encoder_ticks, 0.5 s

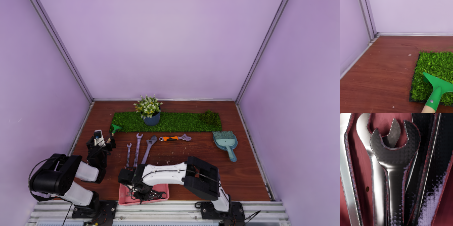R joints 78 114 80 -52 -1 5, 76 66 31, 0 4 -100, 96 -28 -1, 11. L joints -6 90 8 74 -22 4, 344 335 115, 95 28 -14, 27 -96 -12, 93. Camera -132 -65 886, 65 1 -76, 1 -100 -1
2931,3350,2959,1454,2037,2100,11,1985,3071,2138,2889,1802,2097,93

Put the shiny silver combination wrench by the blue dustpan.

2922,3288,3102,1257,2036,2115,0,1985,3071,2138,2889,1802,2097,93
